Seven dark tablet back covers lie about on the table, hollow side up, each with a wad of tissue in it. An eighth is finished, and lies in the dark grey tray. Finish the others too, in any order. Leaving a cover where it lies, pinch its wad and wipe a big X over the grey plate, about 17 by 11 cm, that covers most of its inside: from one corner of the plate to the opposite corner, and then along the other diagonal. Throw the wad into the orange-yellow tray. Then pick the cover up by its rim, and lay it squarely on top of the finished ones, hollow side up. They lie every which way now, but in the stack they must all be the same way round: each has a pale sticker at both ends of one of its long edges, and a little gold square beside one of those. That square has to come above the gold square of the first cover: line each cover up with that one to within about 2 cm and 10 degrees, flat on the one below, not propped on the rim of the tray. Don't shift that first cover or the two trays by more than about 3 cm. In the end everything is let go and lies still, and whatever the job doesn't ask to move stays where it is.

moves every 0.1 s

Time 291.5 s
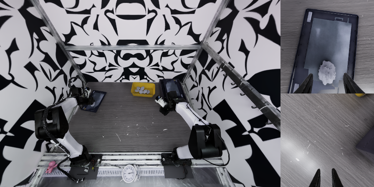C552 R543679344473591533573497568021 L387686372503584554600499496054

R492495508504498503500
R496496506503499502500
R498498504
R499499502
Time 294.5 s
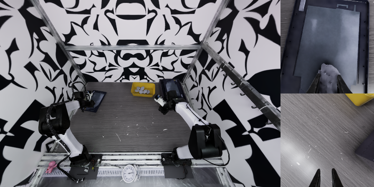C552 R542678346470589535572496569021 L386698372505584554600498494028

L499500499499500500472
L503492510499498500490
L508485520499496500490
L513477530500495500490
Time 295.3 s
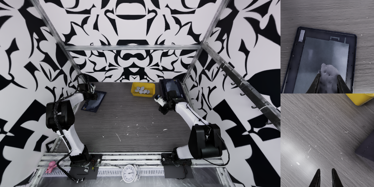C552 R542678346471589535572496569021 L391690387502583556600499498028

L513503522497492500490
L513502524498491500490
L513500528499491500490
L516500540500491500490
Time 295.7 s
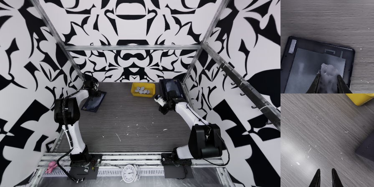C552 R542678345471589535572496569021 L396692398498584554600499504028

L514501528500493500490
L509503513499492500490
L502504500499490500490
L499504501500488501490
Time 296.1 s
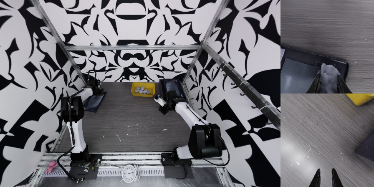C552 R542678345471589535572496569021 L400694403497584553600499507028

L499506501500487501490
L499509501500490501490
L501510502501493501490
L502508499502496501490
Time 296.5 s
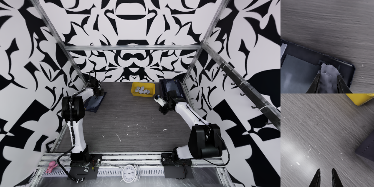C552 R542678345471589535572496569021 L398697403492585552599499516028

L502508494502497501490
L496505487
L490504479
L482504469
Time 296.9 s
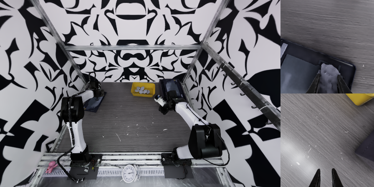C552 R542678345471589535572496569021 L398697402492581558599498516028

L475505458495498500490
L468506450493498500490
L465506449493498501490
L471506456493498501490
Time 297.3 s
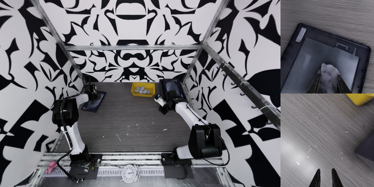C552 R542678345471589535572496569021 L390697391492581558598497517028

L473505458494498501490
L473505457494499501490
L474505457494499501490
L471504455494499501490
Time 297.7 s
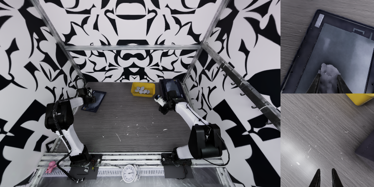C552 R542678345471589535572496569021 L383697382492582557598497517028

L471504455495499501490
L476504459495499501490
L475504458495499501490
L475503458495499501490
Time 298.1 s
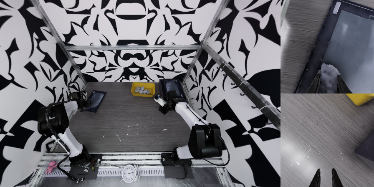C552 R542678345471589535572496569021 L375697372492582557598497518028

L482495465495499501490
L490486475495499501490
L501482500496500501490
L508478521
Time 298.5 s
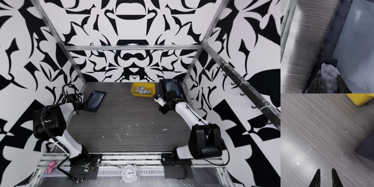C552 R542678345471589535572496569021 L370698366492585553598497519028

L508473538
L508482531
L509495528
L508502528497497499490
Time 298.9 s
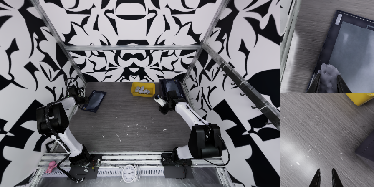C552 R542678345471589535572496569021 L373691377492583555599499516028

L508499538498497500490
L509495543
L511493544
L510494542
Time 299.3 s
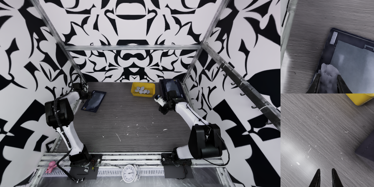C552 R542678345471589535572496569021 L374691392491583554599499517028

L509498540499497500490
L510503539498497500490
L511505539498497499490
L508506525498497500490
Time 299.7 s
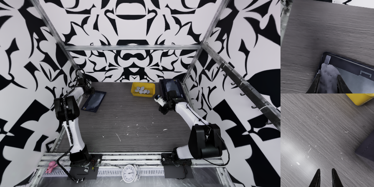C552 R542678345471589535572496569021 L377693406492583555599499517028

L506507510498498500490
L503506499498498500490
L502505500
L502508500
L502511500
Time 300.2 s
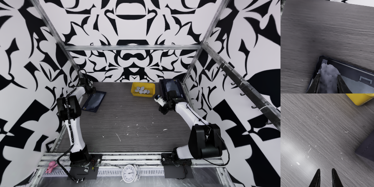C552 R542678345471589535572496569021 L378695407492584553599499517028

L502512497
L501511494
L505507486
L508504477
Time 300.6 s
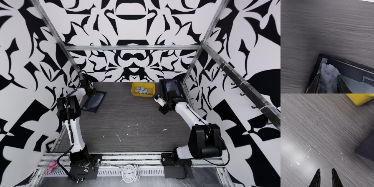C552 R542678345471589535572496569021 L378698406491582556599499516028

L513505464
L517505452495498499490
L514506459493498499490
L515506458493497499490
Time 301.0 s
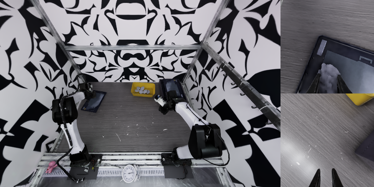C552 R542678345471589535572496569021 L380697397491581558599500517028

L517505456494498499490
L518505455494498498490
L519505451494498498490
L520505452495498498490
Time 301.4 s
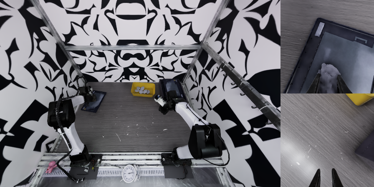C552 R542678345471589535572496569021 L383697386490581557598500517028

L519504453495498498490
L520504452494498498490
L520504452495498499490
L518504455495498499490
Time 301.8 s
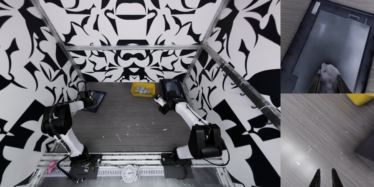C552 R542678345471589535572496569021 L388698373490582556599500517028

L518503454496498499490
L517503456496498499490
L514503463496498499490
L510478476496498499490
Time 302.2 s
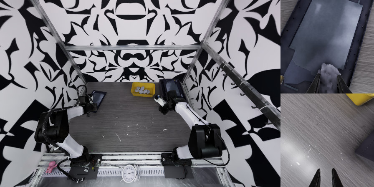C552 R542678345471589535572496569021 L392698363490582556599500517028

L506454487497498499490
L504455492
L503460500
L503481498
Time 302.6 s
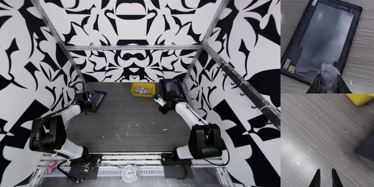C552 R542678345471589535572496569021 L393688361491584554598500517028

L503494495
L503493498
L502491500
L502490502
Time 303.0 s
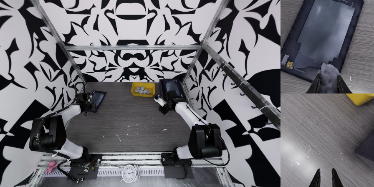C552 R542678345471589535572496569021 L394689359491585551598499518028

L500489503
L499490504503499501490
L499493504
L499497502
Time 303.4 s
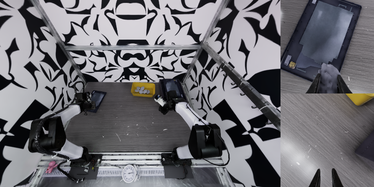C552 R542678345471589535572496569021 L394686360490584553598500519028

hold
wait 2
L504478503
L509456505502501500490
L521457512504503500490
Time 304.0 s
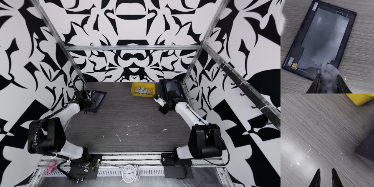C552 R542678345471589535572496569021 L395678363490582556598500518028

L532472514504505500490
L539498511501505500490
L527512505498503500490
L525512510499502500490
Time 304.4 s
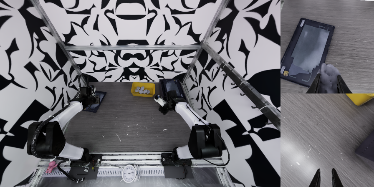C552 R542678345471589535572496569021 L407671366494579561599499510028

L526510516501502501490
L533507522504503501490
L527505519504503500490
L526504521505503500490
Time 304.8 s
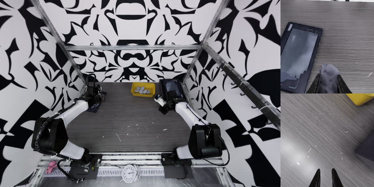C552 R542678345471589535572496569021 L418672370497578563600499505028

L528503523506503500490
L534503527506503501490
L529504521505503501490
L527504521505503500490
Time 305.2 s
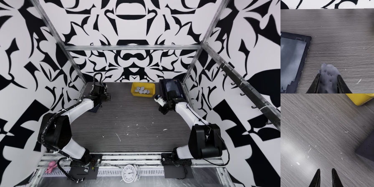C552 R542678345471589535572496569021 L428671376501574567600500500028

L527503522506502500490
L533503526506503500490
L528505521505503500490
L529505521505503500490
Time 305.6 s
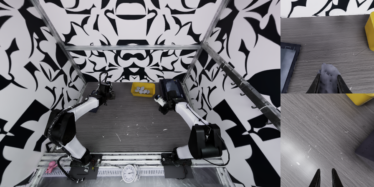C552 R542678345471589535572496569021 L437670381503571571600499496028

L529504522506503500490
L536503527507504500490
L529505521505503500490
L530505521505503500490
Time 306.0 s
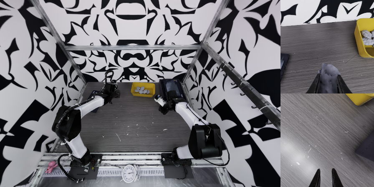C552 R542678345471589535572496569021 L448670387508567574600500490028

L530505522505503500490
L535505526507504500490
L529507520505504500490
L529508519505504500490
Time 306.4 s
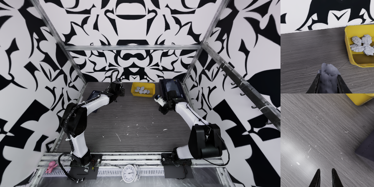C552 R542678345471589535572496569021 L458669392512563577599499486028

L530506522505504500490
L537504526507505500490
L531506520505504500490
L531508518505505500490
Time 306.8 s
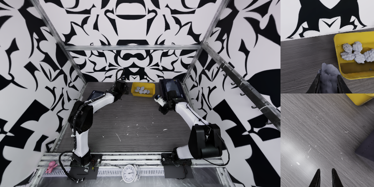C552 R542678345471589535572496569021 L468668398516558580598498482028

L531508521505505501490
L537507525507505500490
L530509519506505501490
L532511517505505501490
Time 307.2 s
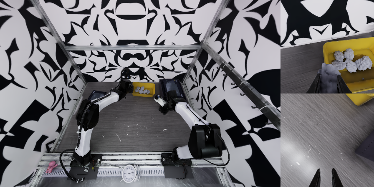C552 R542678345471589535572496569021 L479667404521553582597498477028

L533509520505505501490
L539506526507506500490
L530511518505505501490
L530519515504506502490
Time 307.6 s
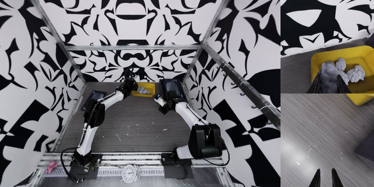C552 R542678345471589535572496569021 L488665409525548584596498473028

L532522517504506502490
L539522522505507501490
L530522515503506501490
L518523507501504502520
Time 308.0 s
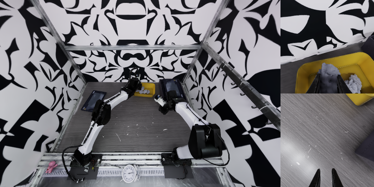C552 R542678345471589535572496569021 L498666415529542586595498469028

L506520501499503503520
L502515502499502502518
L502515502499502502500
L502515502
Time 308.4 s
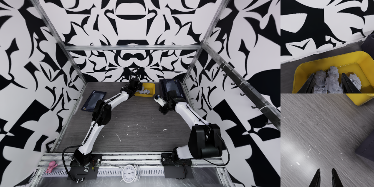C552 R542678345471589535572496569021 L499668415530543586595499468047

L502515502
L487515496496501503500
L473512491493500503500
L462508484490499504500
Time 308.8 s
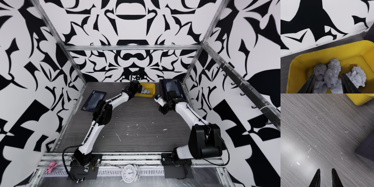C552 R542678345471589535572496569021 L499676414529548583594501466047

L465489489494498501500
L463469491497498499500
L463464488497498499500
L459473482493498501500
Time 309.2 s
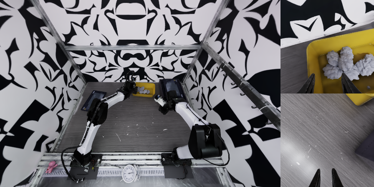C552 R542678345471589535572496569021 L486679410525558578595501468047

L468480485494498501500
L465487484493498501496
L462493481491499502500
L456495476489499503500
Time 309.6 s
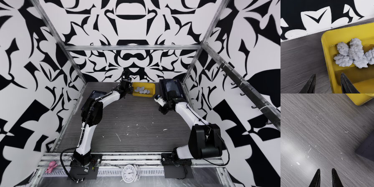C552 R542678345471589535572496569021 L475680406522565573595500470044

L465488483492498502500
L465486482493498502495
L465489480492499502495
L458494475489499502500
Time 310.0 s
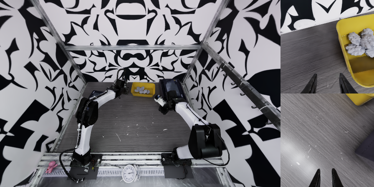C552 R542678345471589535572496569021 L465681403519571567596500472040

L466493480492499501500
L463493480491498502495
L463495478490499502495
L459498474488499503500
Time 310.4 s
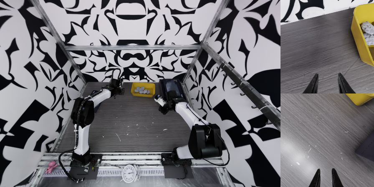C552 R542678345471589535572496569021 L455682400517577562597500474035

L467496477491499502500
L465496476491499502494
L465497474490499502494
L461499472488499502500
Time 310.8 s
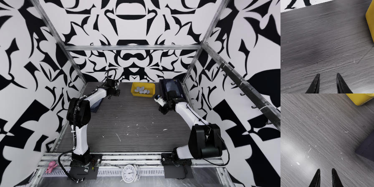C552 R542678345471589535572496569021 L443685395513583554597500476030

L467496477491499501500
L466497475490499502495
L466499472489499502495
L462500470487499502500
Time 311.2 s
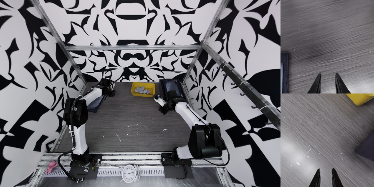C552 R542678345471589535572496569021 L434687392511587547597500478026

L468498474490499501500
L467498473489499501495
L467498472489499501495
L465498470488499501500
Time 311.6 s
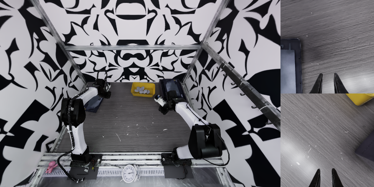C552 R542678345471589535572496569021 L421690387508592538598500480021

L470496475490499501500
L474495477491499501500
L481494479492500501500
L483494481492500500500
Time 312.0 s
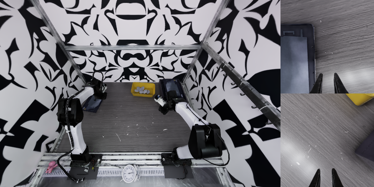C552 R542678345471589535572496569021 L414691383506595531598500481021

L483494482493500500500
L484496483493499500500
L488498483493499500500
L491499484493500500500
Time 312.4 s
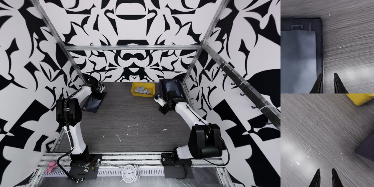C552 R542678345471589535572496569021 L408690381505596528598501482021

L491499485494500500500
L490501485494499500500
L489503485493499499500
L492502486494499499500
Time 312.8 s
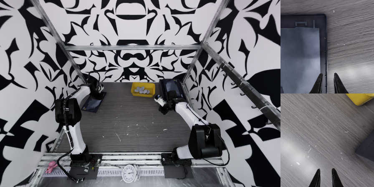C552 R542678345471589535572496569021 L406690381504596526598501482021

L495502487494499499500
L499503487494499499500
L500503487494499499500
L500504488495499499500
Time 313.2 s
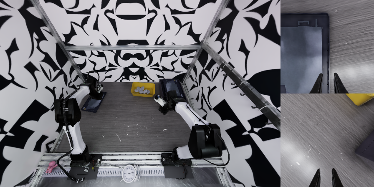C552 R542678345471589535572496569021 L405689380504597526598501482021

L500504488495499499500
L500504489496499499500
L500503491496499499500
L500503494
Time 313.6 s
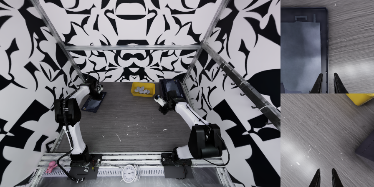C552 R542678345471589535572496569021 L405690378504597523598500482021

L499502495
L499501498
hold
hold
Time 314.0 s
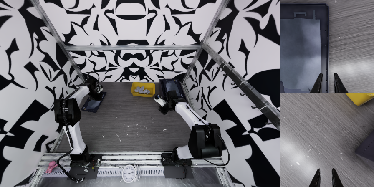C552 R542678345471589535572496569021 L405690377505598521598499482021

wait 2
L500509500
L499515499
L498518500
L498516503
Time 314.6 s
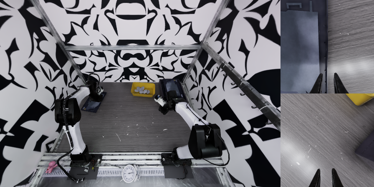C552 R542678345471589535572496569021 L405694375505598519598499482021

L497513506
L498512506
L498511506
L498511505
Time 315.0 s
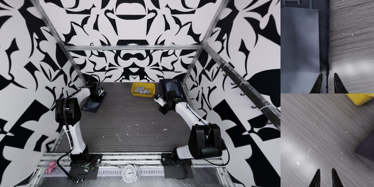C552 R542678345471589535572496569021 L404697376505598520599499483021

L498512505
L498510504
L499507504
L499504504
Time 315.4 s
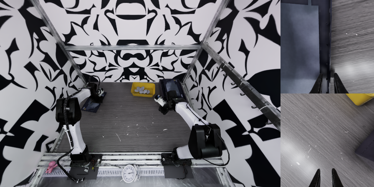C552 R542678345471589535572496569021 L404699376505598520599499483021

L499502504
L500502504
L499502503
L500502502
